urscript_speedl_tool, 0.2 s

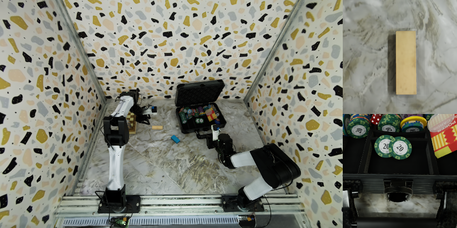R 263 802 507, -18 44 88, 98 -1 21, 47. L -138 788 613, 51 86 1, 2 0 -100, 46. Camera 877, 1 76 65, 100 -2 0

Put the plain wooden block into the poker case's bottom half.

speedl(in_tool([0.000, 0.000, 0.000, 0.00, 0.00, 0.00]), a=5) # right
rq_move(135) # right
speedl(in_tool([-0.002, 0.001, 0.001, 0.00, 0.00, 0.00]), a=5) # left
rq_move(139) # left
